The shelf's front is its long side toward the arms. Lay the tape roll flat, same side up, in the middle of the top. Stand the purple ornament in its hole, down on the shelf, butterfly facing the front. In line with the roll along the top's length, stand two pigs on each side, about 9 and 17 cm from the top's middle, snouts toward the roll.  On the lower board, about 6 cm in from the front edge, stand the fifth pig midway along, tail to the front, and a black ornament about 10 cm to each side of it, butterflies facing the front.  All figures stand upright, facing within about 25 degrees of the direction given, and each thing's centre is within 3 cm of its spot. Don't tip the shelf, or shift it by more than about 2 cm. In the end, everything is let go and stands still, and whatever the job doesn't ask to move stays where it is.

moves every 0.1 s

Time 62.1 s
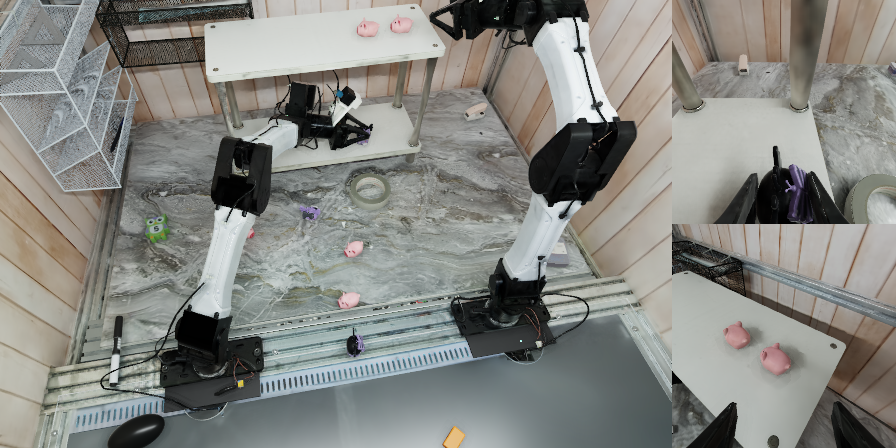C555 R553606454432533565568495574066 L522683454595527516517499401033

L502495509504498499490
L502496508504498499490
L502497508504498500490
L502497508504498500490
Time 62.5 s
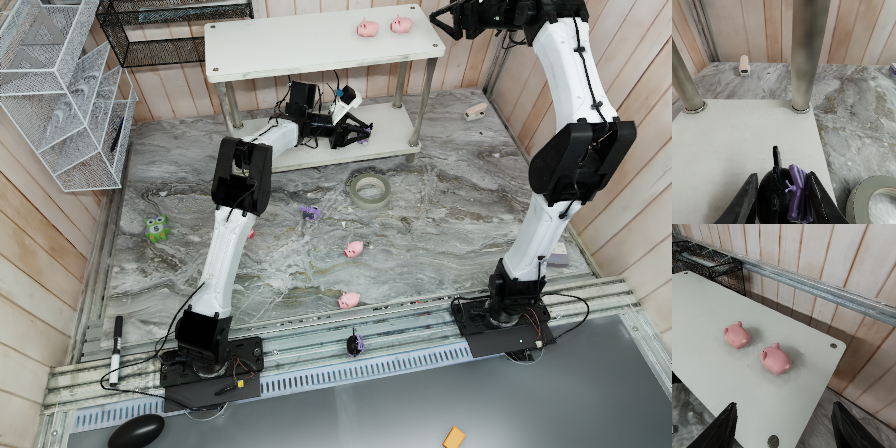C555 R553606454432533565568495574066 L522682454595527517518499402033

L502497507504498500490
L502497504503498499490
L502497503
L501498501
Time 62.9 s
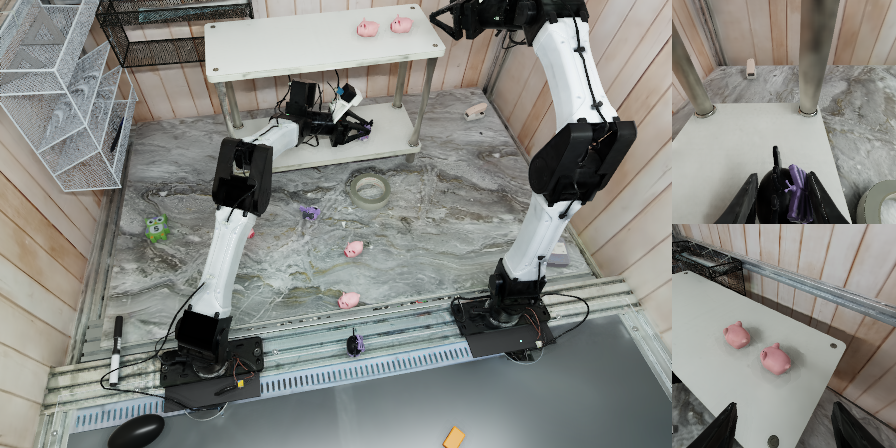C555 R553606454432533565568495574066 L523681456595526519519502402033

hold
L500502498
L500502498
L500501498
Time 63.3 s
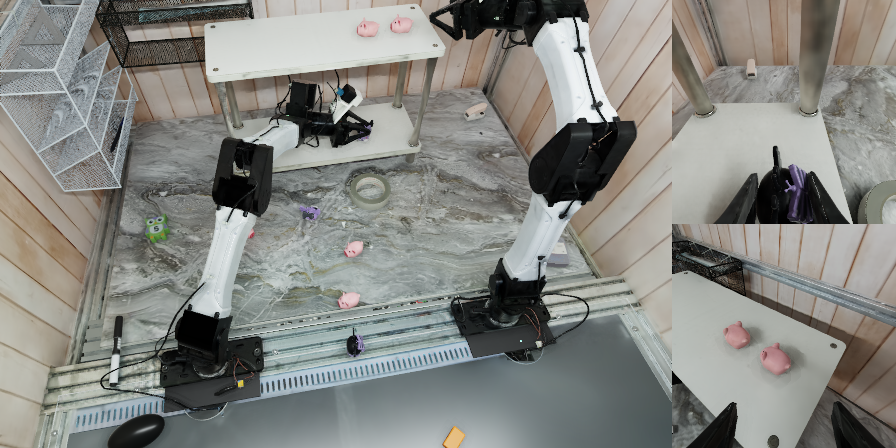C555 R553606454432533565568495574066 L523682456595526519520502402033

hold
hold
L500497500
L500496500
L500496500
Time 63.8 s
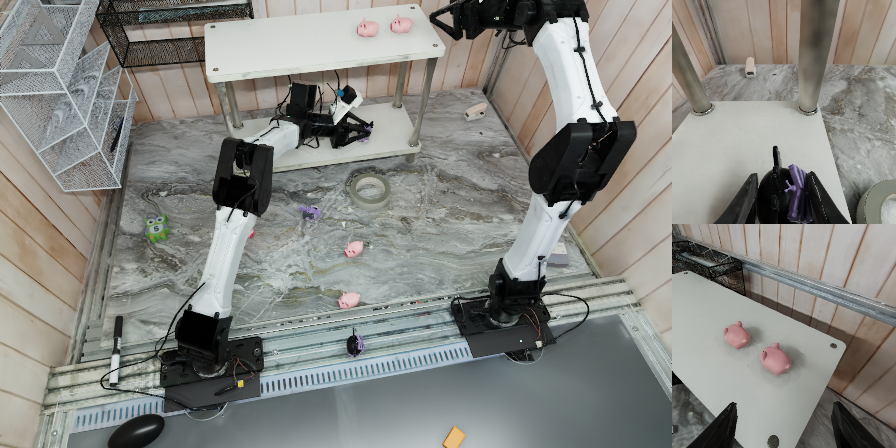C555 R553606454432533565568495574066 L523683456595526519520501402033

L500497500501501500535
L500497500501501500535
L500497500501500500525
L500497500
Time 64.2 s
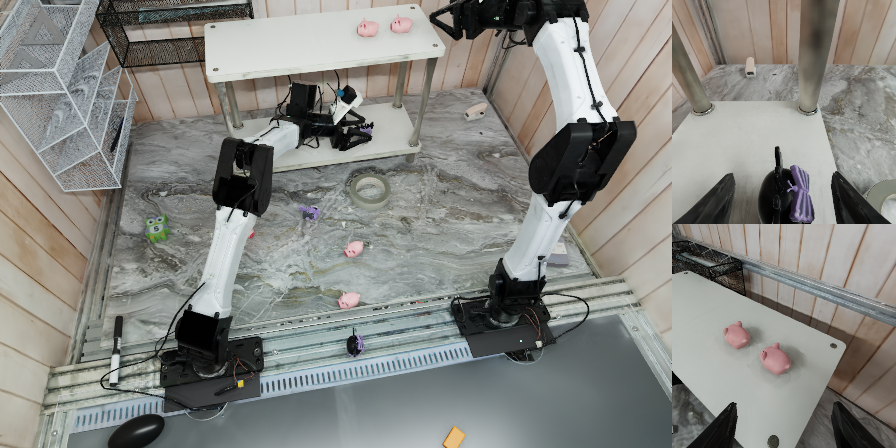C555 R553606454432533565568495574066 L523683456595526519520501402067

L500497500
L500497500
L495493499
L490490499500499500500
R501501496498506499500 L482483498499497500500
R502503492497512498500 L475476495499496501500
R498505473497519499500 L467466497502494500500
R490499453499522499500 L459459502504491500500
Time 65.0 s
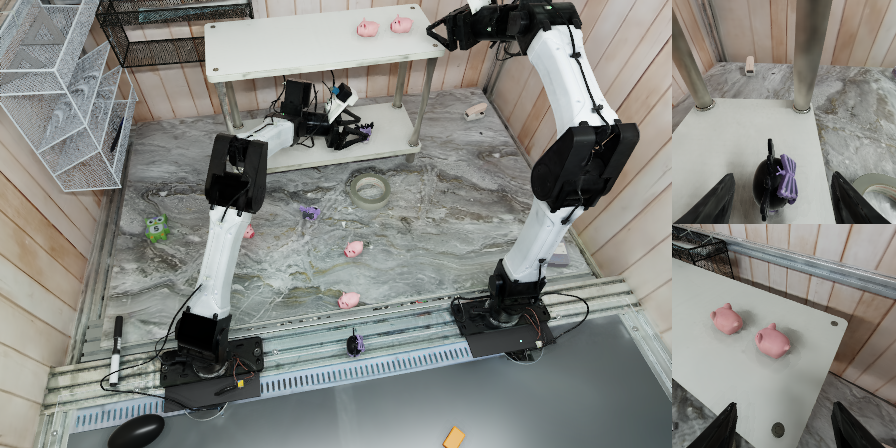C555 R552614451440541568575499567066 L518678453594528521522499402067

R482498440502522501500 L461467504507487501500
R480497441505523503500 L467478505508484503500
R478518454503522506500 L478498497508482505500
R476537468500522507500 L485512492507480506500
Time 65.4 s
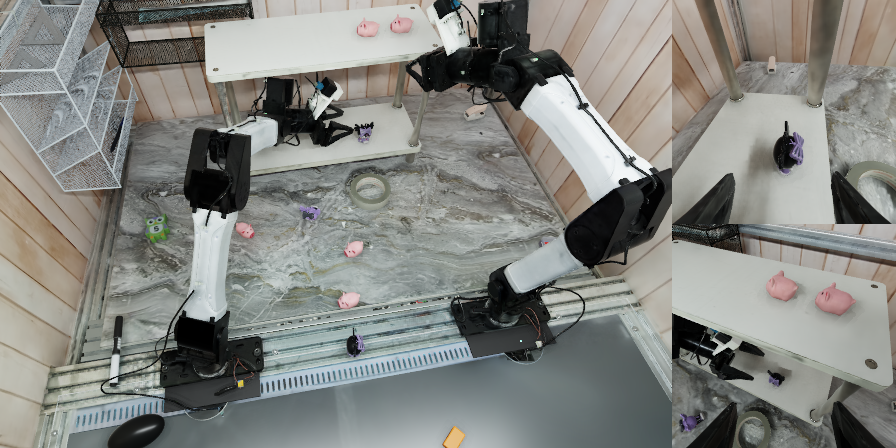C555 R540621428449543575582499557066 L508675451589530535535504406067

R476551483498522508500 L486521481506479507500
R475554490499521509500 L486521474507479507500
R477551495501521510493 L480513465506482508500
R476547496503520512493 L472504462505485508500
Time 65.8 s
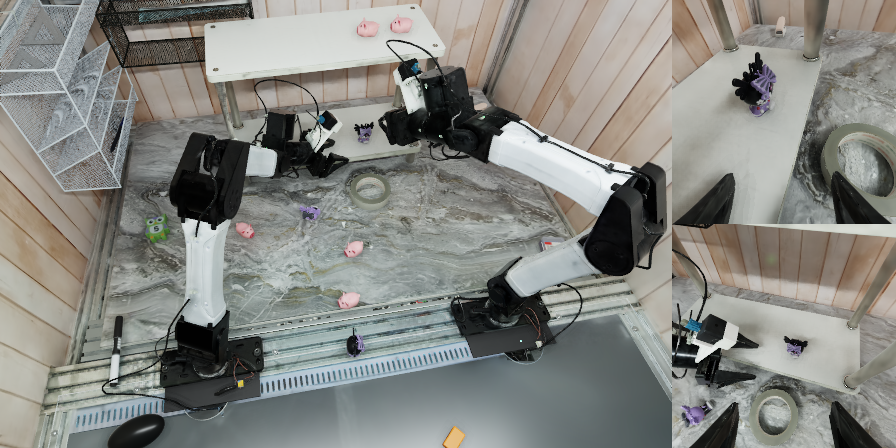C555 R529647420460551576589503545062 L504688437578541547549506413067

R474546499504519513492 L456487463505486507500
R470552501503519513500 L446478461505486507500
R470557501502518512494 L436474459506485506500
R469558500502517512500 L431478456505484507500
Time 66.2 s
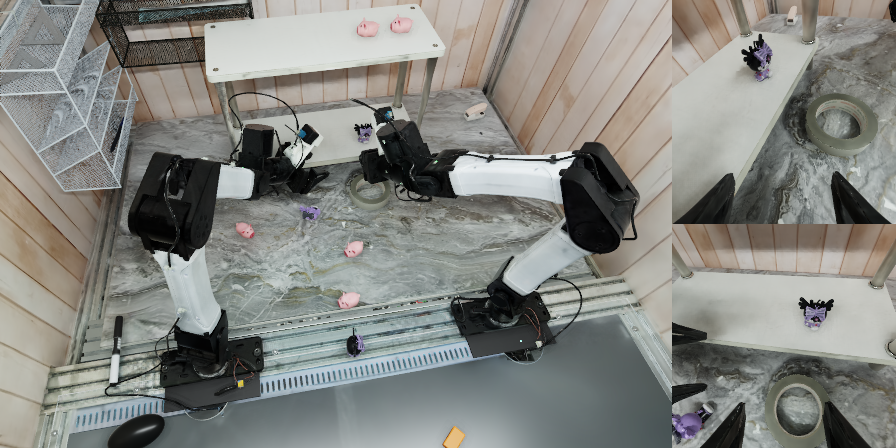C555 R519672416468553578594506534053 L489681422569543558559512420067

R474558501501515507495 L437485454503485506500
R478560503499512502500 L443491454502487505500
R485551514498510499500 L452495461501489504500
R490544524498510497500 L458498467501490503500
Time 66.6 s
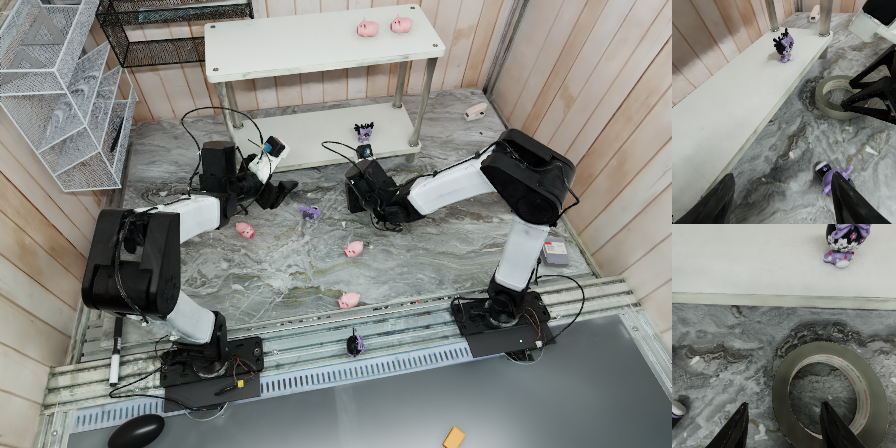C555 R514697415478561577597502526050 L472673408559542569569519430067

R492525528500509498500 L470500477501492503500
R491511530502508501500 L477502483501493502500
R495502524503506502500 L486505491499495502500
R498503518502505501500 L490507495498497501500
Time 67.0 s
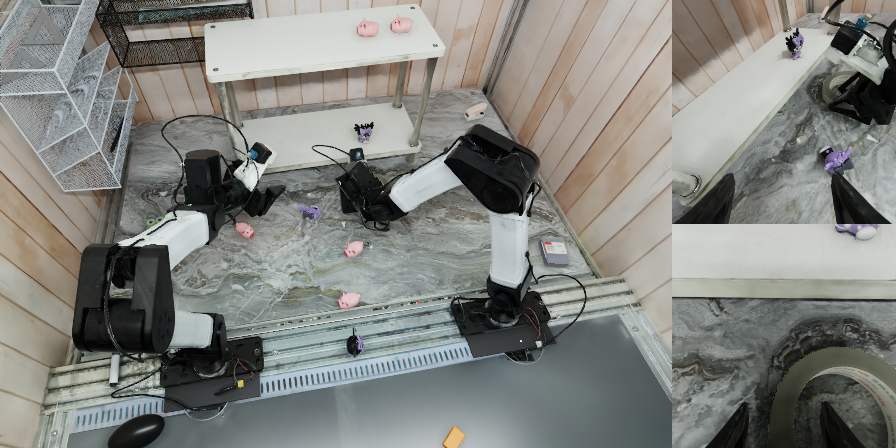C555 R511704421483562577598500521050 L466671403555540573572521434067

R499501511502504500500 L493508498498498501500
R499500508502503500500 L494508498
R500499506 L495507498
R500499506 L495507498
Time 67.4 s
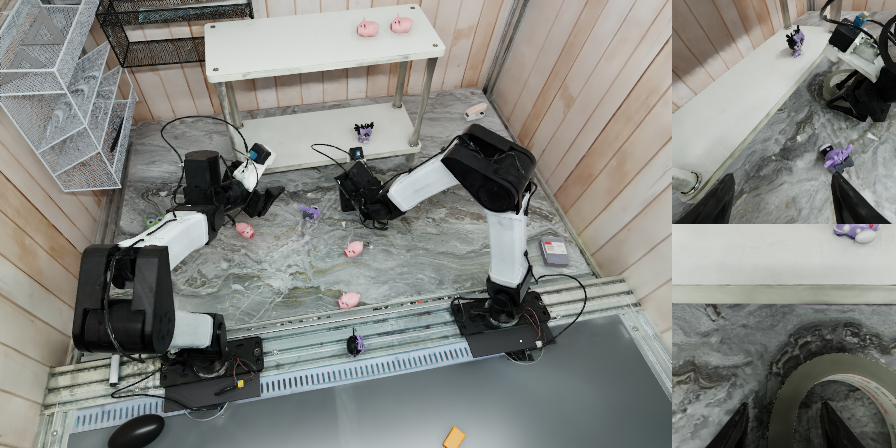C555 R511704422484561577598500520050 L465672402554541573572521434067

R499499505 L495506499
R499499505 L497504500
R500499505 L498502500
R500499503
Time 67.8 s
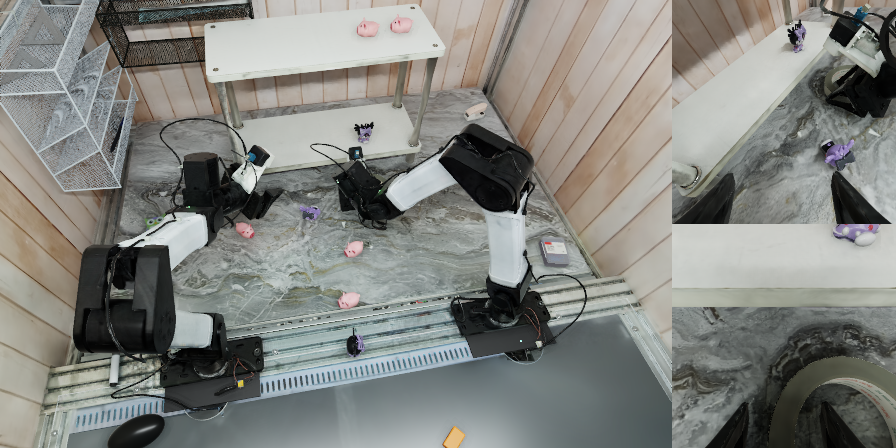C555 R511705423485561578598500519050 L465673402554542573573521435067

R500499502
R500498502
hold
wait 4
R500499500500500500460
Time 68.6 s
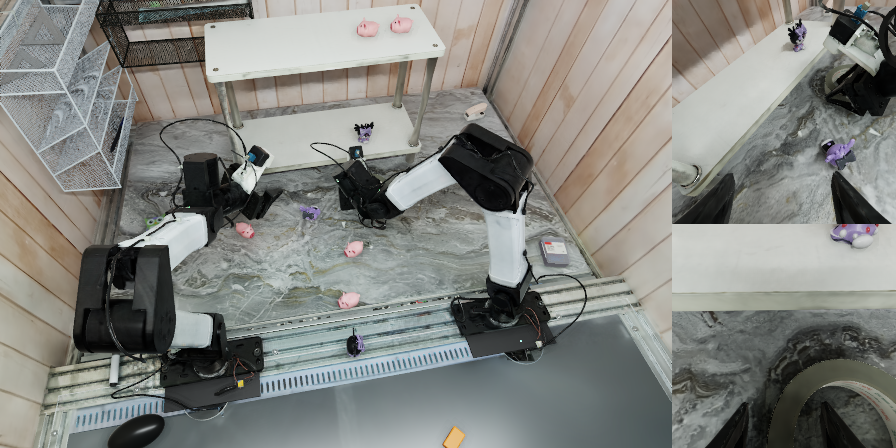C555 R511704423486561578598500518040 L464673402553542573573521435067

R500500500500500500460
R499500499500500500476
R501503495498499499484
R501502495498499500486
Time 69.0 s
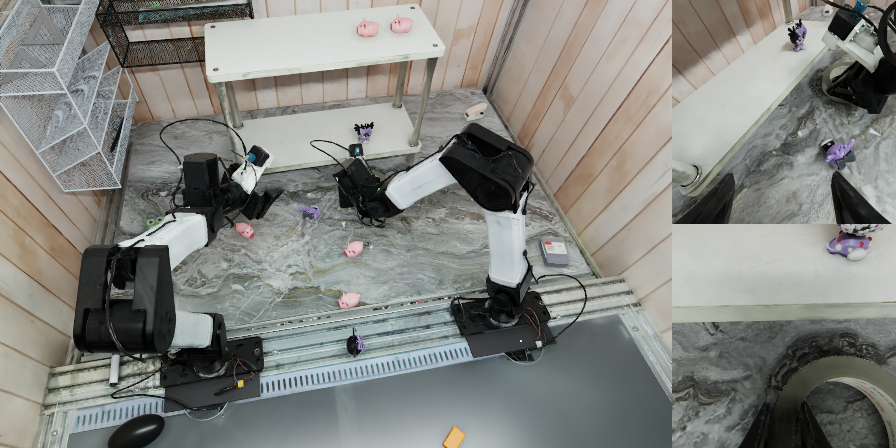C555 R511703424486559579599500517022 L464673402553542573573521435067

R501503495498499500486
R501503495498499500486
R501497493499498500490 L509504490500508501500
R501491490499498502490 L518508479500517502500
R502481486501497503490 L530512464500528502500
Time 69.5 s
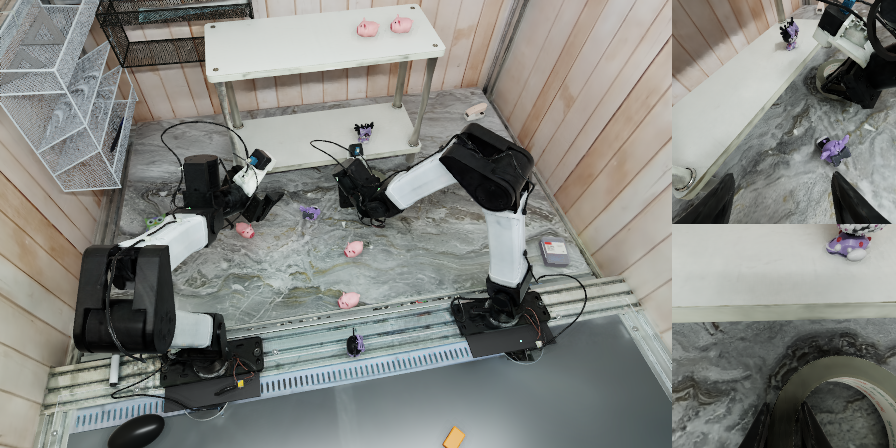C555 R511703424486559579599500517022 L466675400557543570568522430067

R503471482502496505490 L538513452500536501500
R507455476505495506490 L543515442501542499500
R507444471507494506490 L546515436501545498500
R505433466510493503490 L548515432502547496500
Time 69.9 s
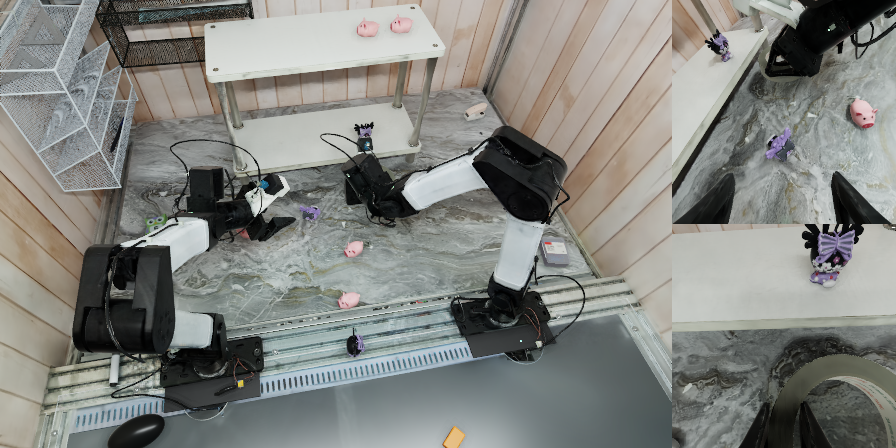C555 R513690418480554582598506520021 L476679387577543547539525412067

R503427466512493499490 L548516429501548495500
R501423467513492495490 L545518428500547494500
R502424469513492492490 L542517427500546493500
R500419472513492491490 L540515429499544493500
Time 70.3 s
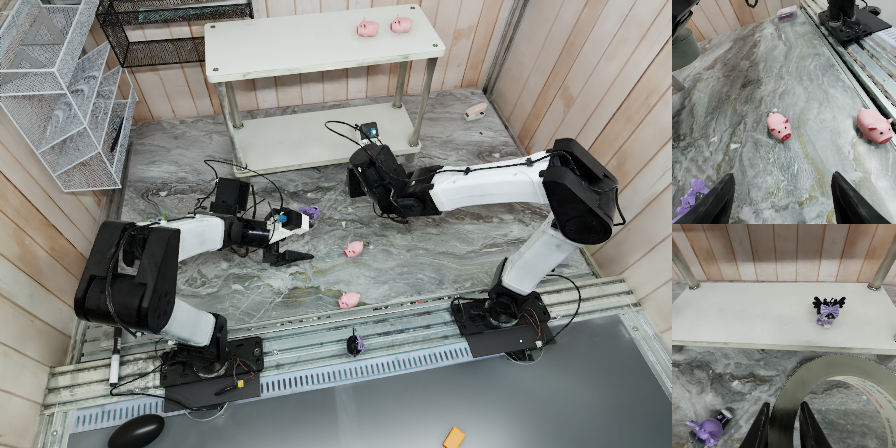C555 R512666409472544586596504529021 L490687367590542508497525403067

R497414475513492492490 L539513432499543492500
R494413477512491492490 L537515445494537494500
R493415479511489492490 L535517457491531496500
R489417485510487492490 L531521467486524500500
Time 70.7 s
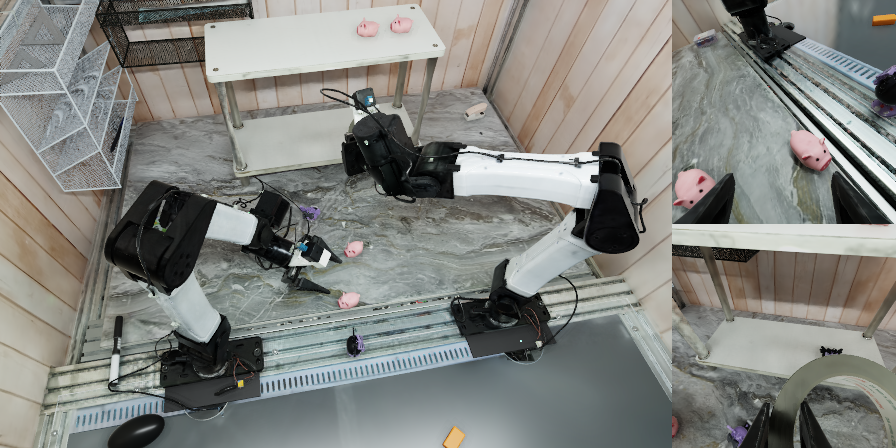C555 R507638403465533588593498537021 L502696352587541472461520410067

R486417490509485492490 L529525472484519502500
R480419501509483494490 L523521477484514503500
R472425510507480494490 L517516480486511502500
R466442527505478494490 L512507485489507500500
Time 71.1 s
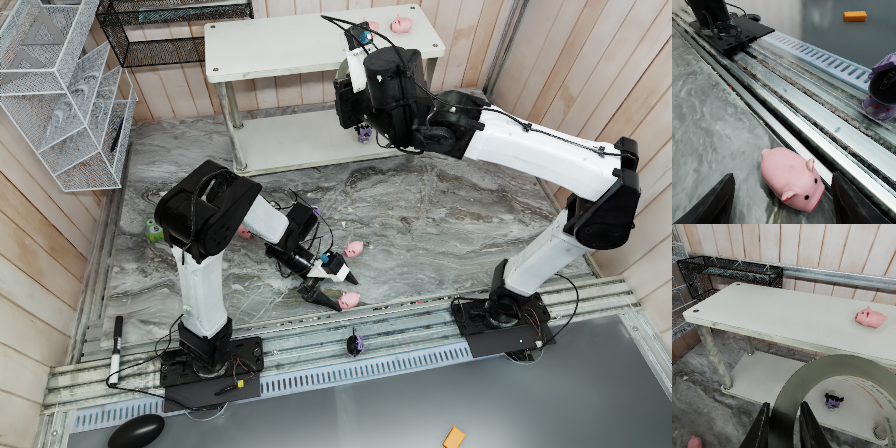C555 R501609406454524586588496548021 L509706346579542455448508415067

R464453539504477494490 L509502487490506500500
R464462548504475497490 L506497489491504499500
R462466552505473501490 L505495491492503499500
R464477554505472503490 L502495491493502499500
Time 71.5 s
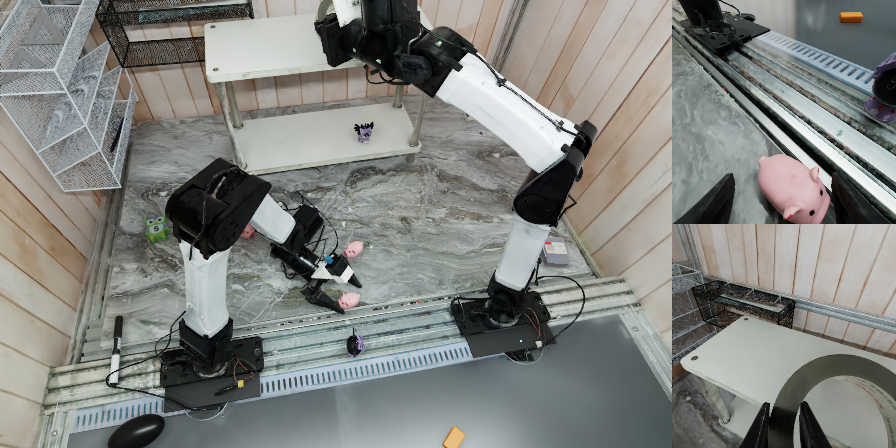C555 R493595428442520579580495560021 L510707345578541453446506416067

R465486555504472504490 L502495491493502499500
R472503548501476501490 L502495491493502499500
R478514541499480499490 L502495491493502499500
R485524521495485496490 L501495492494502499500
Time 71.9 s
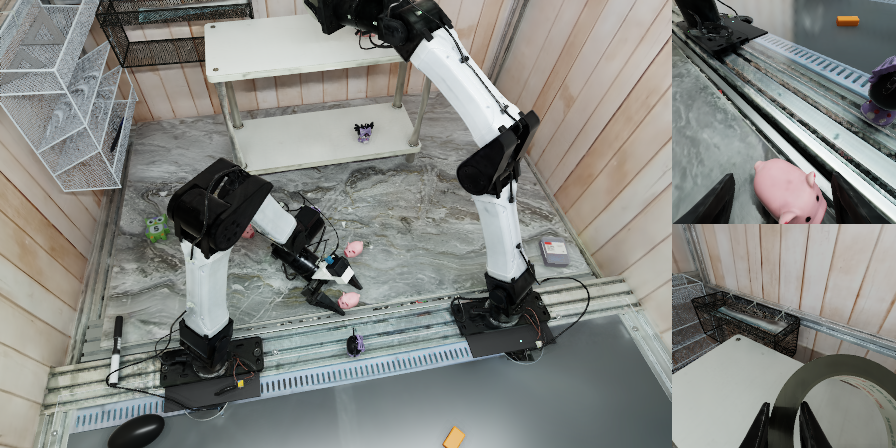C555 R488598450432519570571498570021 L511707344577540451445504417067

R490526508493489494490 L501496495495501499500
R492527496493491493490 L500497497
R492526493493493493490 L500499498
R492527492494493493490
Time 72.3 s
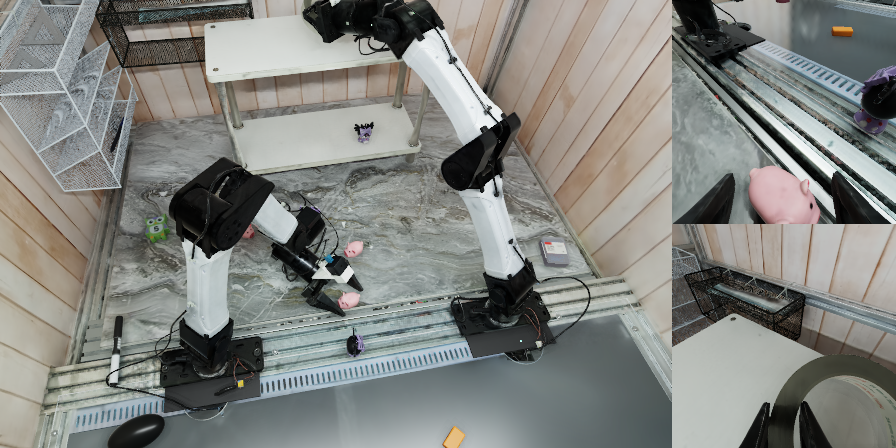C555 R487607453430530565569500573021 L511706343578537449444502417067

R493525493495494494490
R493521494496495496490
R494514493498495497490
R496509491498495498490
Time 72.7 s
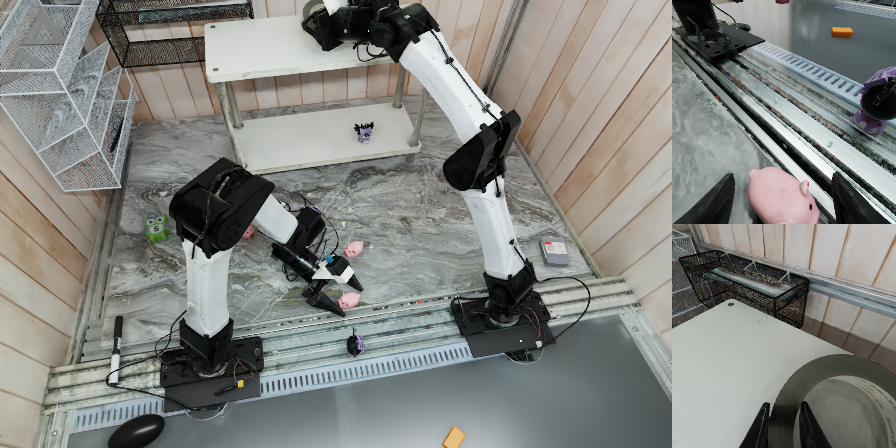C555 R486612453431533564568500574021 L511706343578537449444502417067

R496509491498495498490
R496509491497495498490
R495509492497495497490
R496509492497495497490
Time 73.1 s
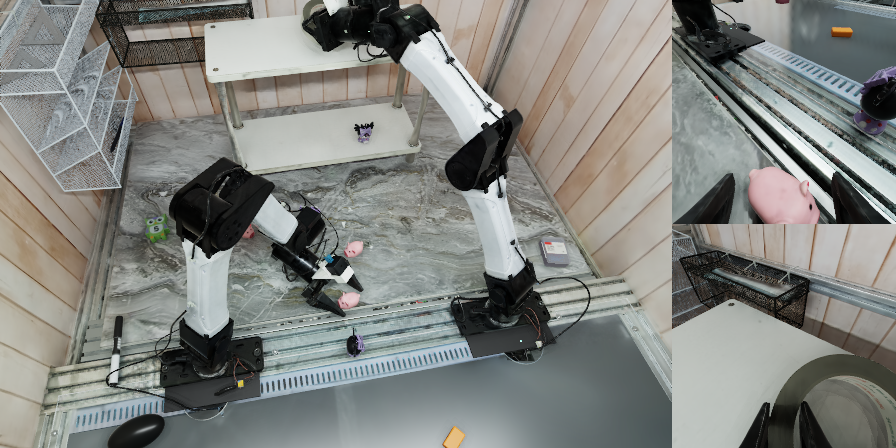C555 R486612453431534564567500574021 L511706343578537449444502417067

R495509492497496498490
R495508494498496498490
R496508495498497499490
R497508496497498499490
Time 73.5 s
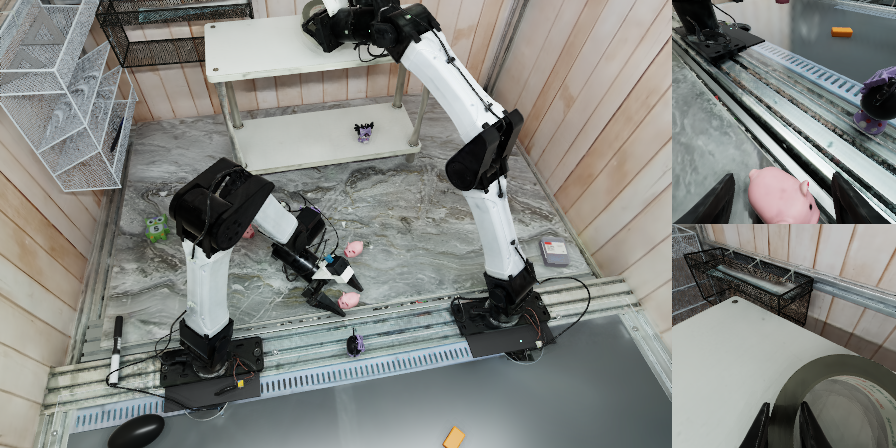C555 R486612452430534562566499575021 L511706343578537449444502417067

R498508497497498499490
R499507498497499499490
R499507498497499499490
R499507498497500499490
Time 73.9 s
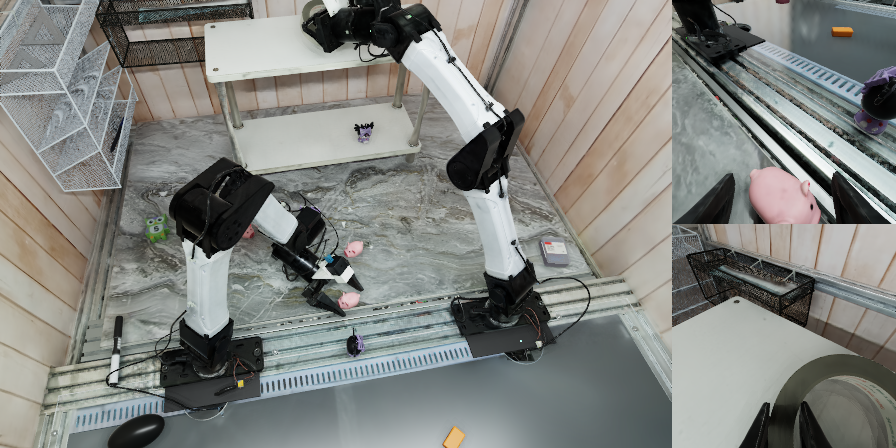C555 R486612452429534562565499576021 L511706343578537449444502417067

R499507498
R499507498
R499507499
R499506499
R499505499
R499505499
R499505499
R499505499
R499505499
R499505499
R499505499
R499505499
R499505499
R499505499
R499505499498500499527 L500500500500500501461
R499505499498500499527 L500500500500500501461
R500502501500500499520 L500500500500500501480
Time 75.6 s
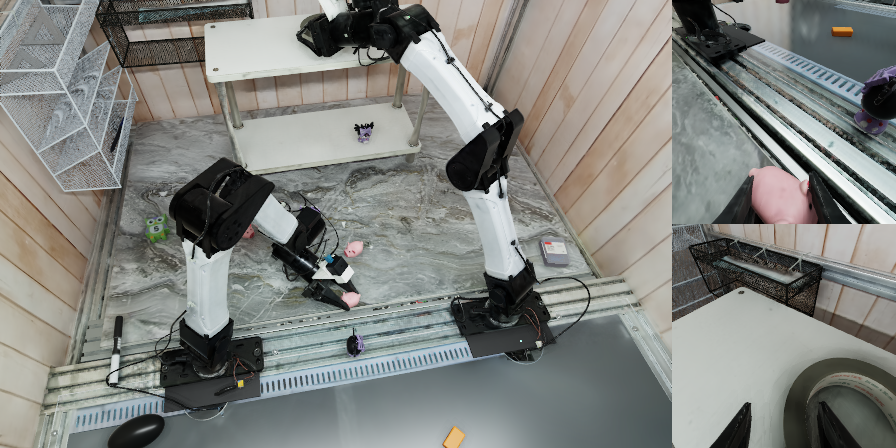C555 R485614450429538559564502576046 L511706343578537449444502417035

R502495507504501500500 L500500500500500501494
R502495507504501500500 L500500500500500500494
R502495507504501500500 L500499501500500500494
R502496506504501500500 L500494501502500499480
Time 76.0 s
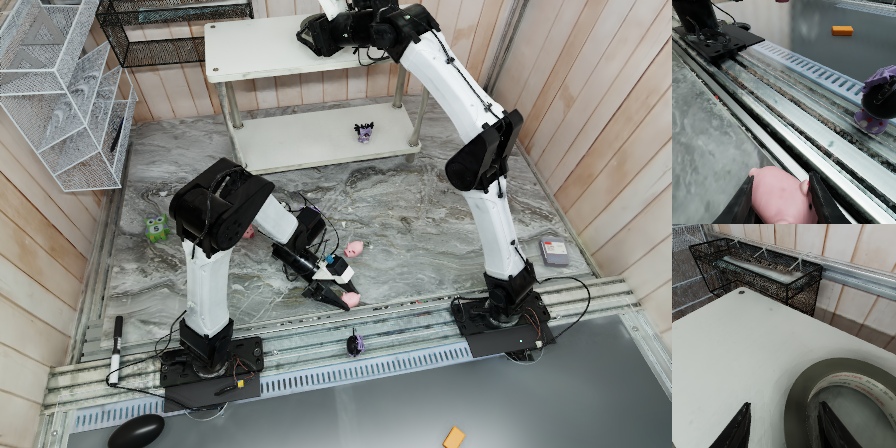C555 R485614450429538559564502576047 L511706343577537449444502417035

R502496506504501500500 L500488501504500497490
R501496505504501500500 L500478501507500495490
R501496505503501500500 L500468501511499493490
R500497504503501500500 L499460506510496495490
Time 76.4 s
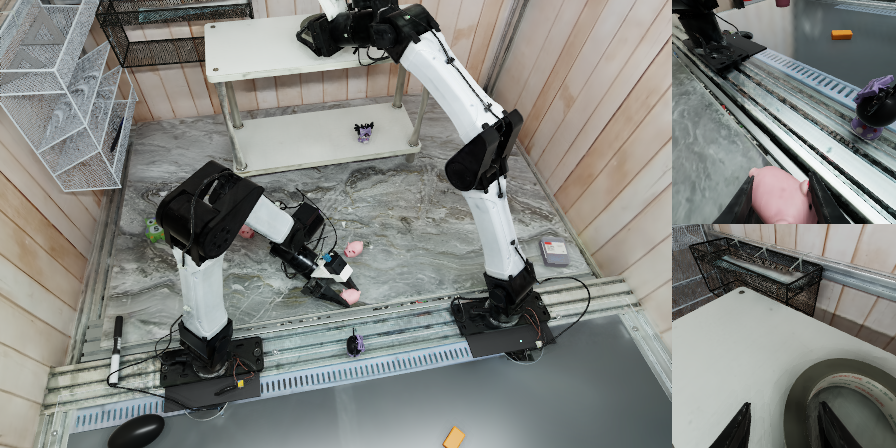C555 R485614450429538559564501577047 L511700343579538452445510417035

R500496503 L498457511508492497490
R500496502 L493451526504482501490
R500496502 L488446537500474504490
R502491500502501502500 L481442550497465506490
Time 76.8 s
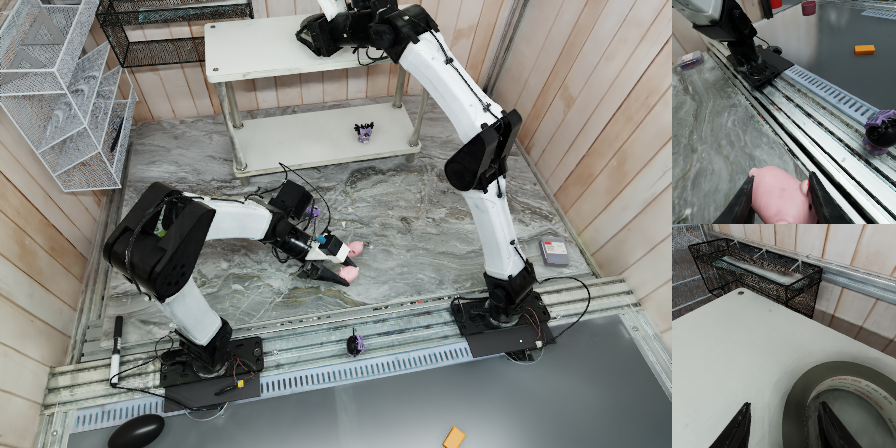C555 R485614451429537559564500577047 L509684350586540468459517410035

R504485498503500503500 L478440555495461506490
R508475494504500504500 L476438559494459505490
R511465489506500505500 L475435563495457504490
R515450482508499507500 L473434564495455503490
